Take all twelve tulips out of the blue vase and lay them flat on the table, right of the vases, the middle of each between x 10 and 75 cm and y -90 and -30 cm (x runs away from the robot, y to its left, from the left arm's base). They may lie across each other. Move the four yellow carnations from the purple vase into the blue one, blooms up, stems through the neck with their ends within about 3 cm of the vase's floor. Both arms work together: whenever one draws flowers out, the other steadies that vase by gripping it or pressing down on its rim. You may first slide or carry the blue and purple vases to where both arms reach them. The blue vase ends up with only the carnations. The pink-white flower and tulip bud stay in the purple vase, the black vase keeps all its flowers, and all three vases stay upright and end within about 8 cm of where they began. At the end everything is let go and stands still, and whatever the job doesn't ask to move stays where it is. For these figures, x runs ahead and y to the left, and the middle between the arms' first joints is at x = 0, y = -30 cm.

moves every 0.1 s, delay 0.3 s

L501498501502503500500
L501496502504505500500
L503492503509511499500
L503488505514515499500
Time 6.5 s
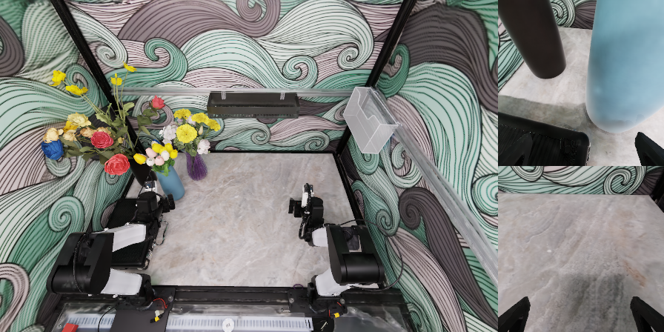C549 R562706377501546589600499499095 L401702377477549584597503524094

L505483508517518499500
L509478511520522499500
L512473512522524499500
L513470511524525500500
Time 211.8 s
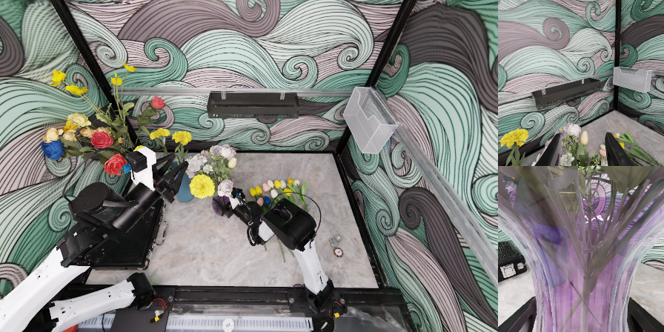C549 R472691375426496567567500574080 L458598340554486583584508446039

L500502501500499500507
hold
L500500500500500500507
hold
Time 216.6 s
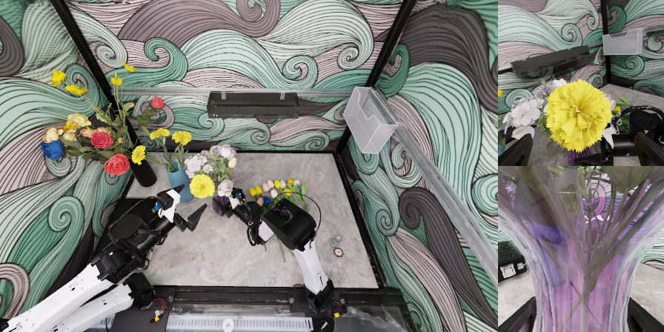C549 R472691375426496567567500574080 L460638339562494578578518440093

L503488507504500497500
L499485501504500497495
L498485500504499497495
L498489501502499498494
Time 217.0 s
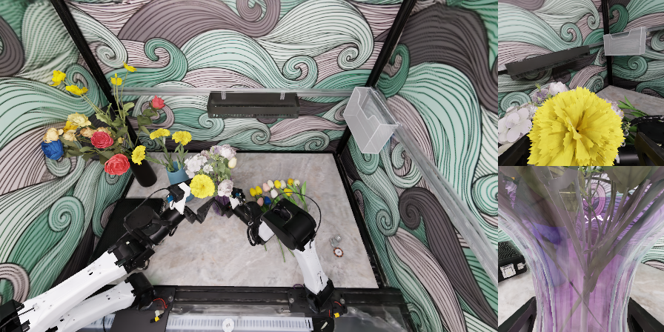C549 R472691375426496567567500574080 L465640346562494578577518439093

L498491501502499499494
L498492501501499499494
L498493501501499499494
L498494501501499499494
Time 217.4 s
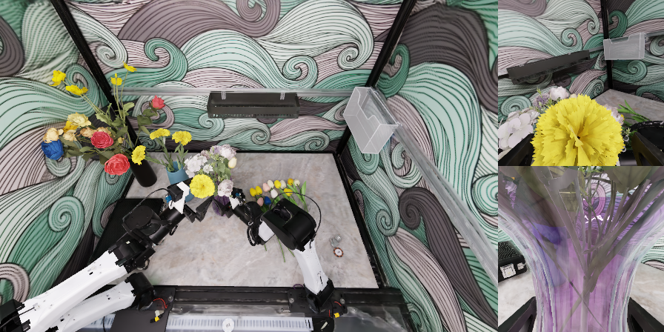C549 R472691375426496567567500574080 L465638345562491578578518440086

L499497501500499500494
L499499501500499500494
L500500501500500500494
L500502501499500501494
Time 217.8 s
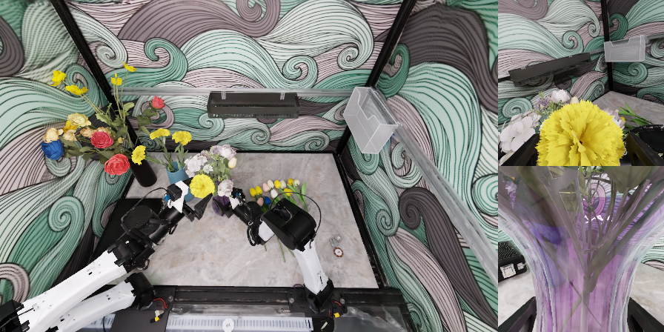C549 R472691375426496567567500574080 L465636346562490578578518440077

L500502501499500501494
L500503501499500501494
L501503500499500501494
L501504500499500501494
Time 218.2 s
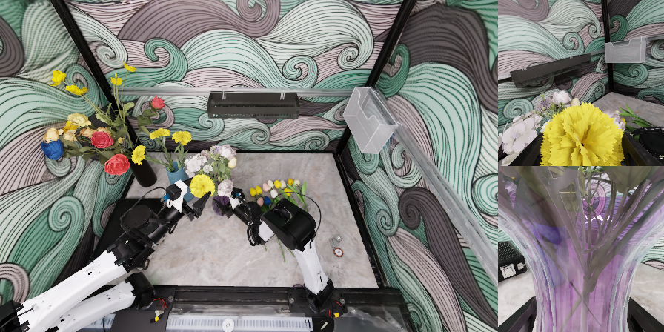C549 R472691375426496567567500574080 L465635346562489578578518440068

L501503500499500501494
L501503500499500501494
L501502500500500500494
L501501500500500500494
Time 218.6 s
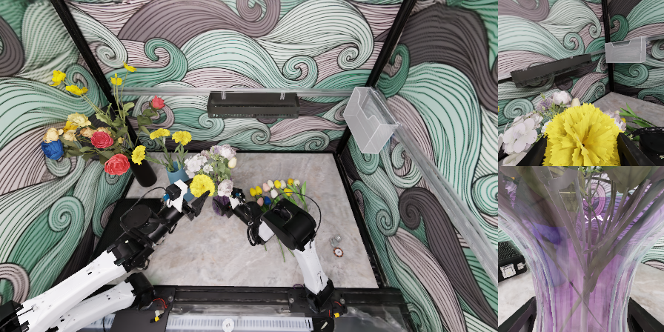C549 R472691375426496567567500574080 L465635346562489578578518440059

L501501499500501500494
L501501499500500500494
L501501500500500500495
L500501500500500500495
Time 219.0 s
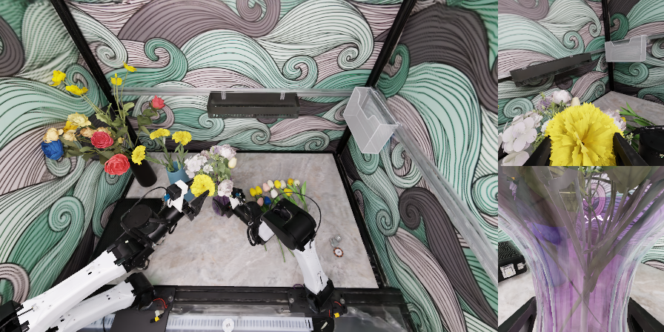C549 R472691375426496567567500574080 L465636346562490578578518440053

L498489497500500500507
L496477494500499499500
L494464490
L492454487500498497500
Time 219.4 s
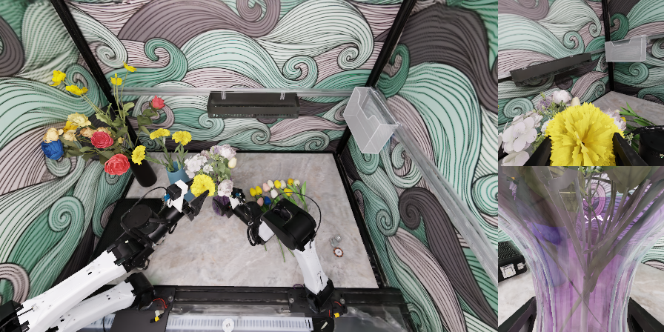C549 R472691375426496567567500574080 L465636346562490578578518440053

L489452486499497497500
L488455487497496498500
L487457488495495498500
L486458489494494498507
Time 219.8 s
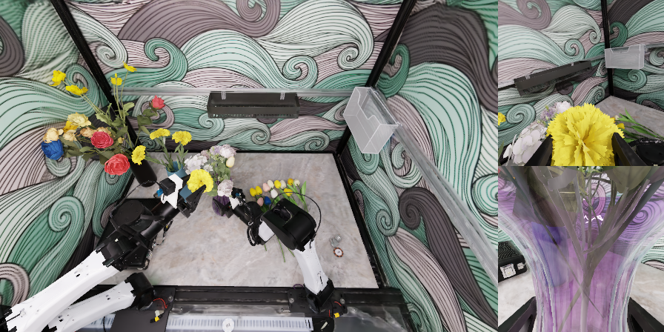C549 R472691375426496567567500574080 L464624343562488578578517440051

L484457490494493496500
L485461492492492496507
L487469496491492497500
L500500500500500500507
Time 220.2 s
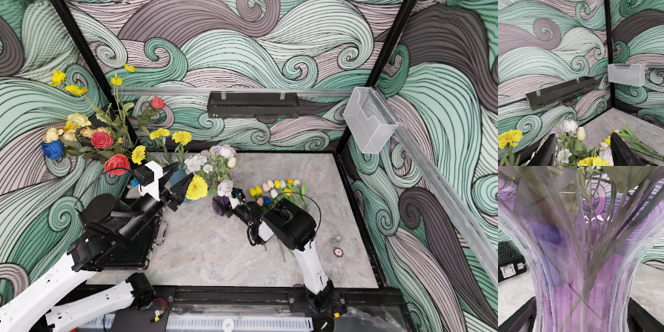C549 R472691375426496567567500574080 L459603337558483579581513443048

L500500500500500500500
L504508500499501501507
L502494498
L500495498500501499507
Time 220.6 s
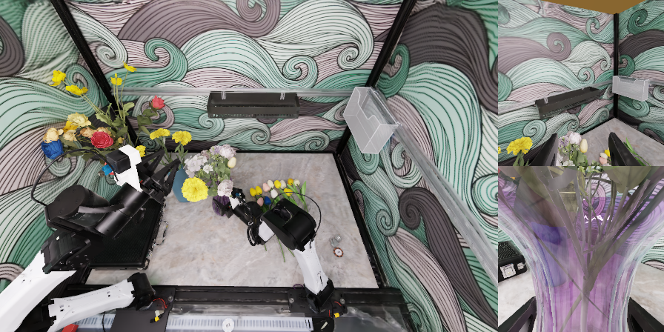C549 R472691375426496567567500574080 L456592335554481582584508447045

L500498498
L500500499500501500507
hold
L500500499500500500507
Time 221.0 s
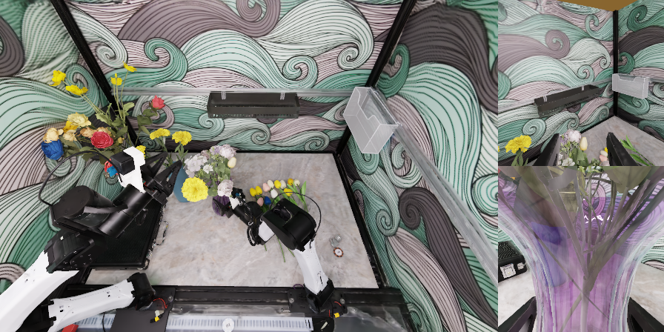C549 R472691375426496567567500574080 L457592335554481582584508447042

hold
L500500500500500500507
hold
L500500500500500500507
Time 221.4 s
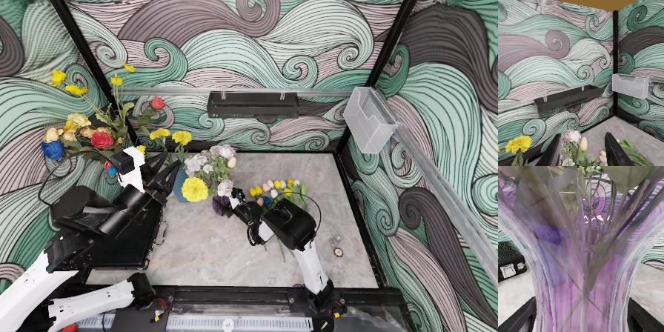C549 R472691375426496567567500574080 L457592335554481582584508447038

hold
L500500500500500500507
hold
L500500500500500500507
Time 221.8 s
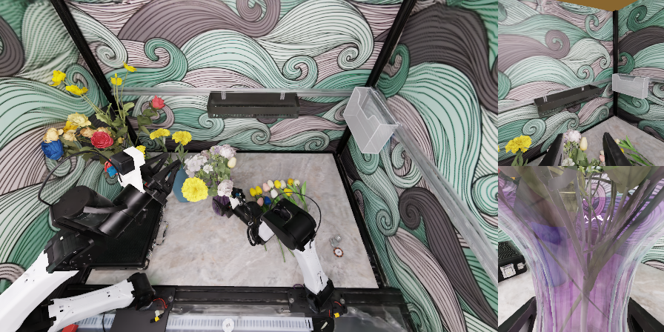C549 R472691375426496567567500574080 L457592335554481582584508447035

hold
hold
hold
hold
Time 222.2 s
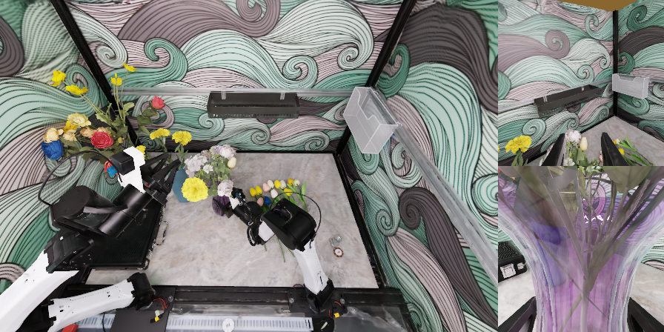C549 R472691375426496567567500574080 L457592335554481582584508447031

L497513496501502501519
L496525493503503503519
L496540490504505505537
L495541488506506505527
L496527490507505502514
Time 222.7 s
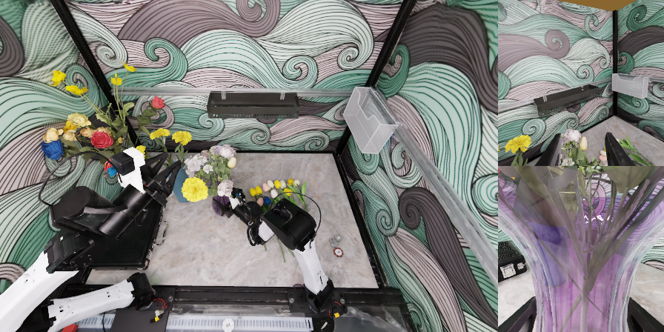C549 R472691375426496567567500574080 L457594334555482582584509446044

L500528491507505502516
L500530492507505502516
L499526493506504502508
L499522495505503501500
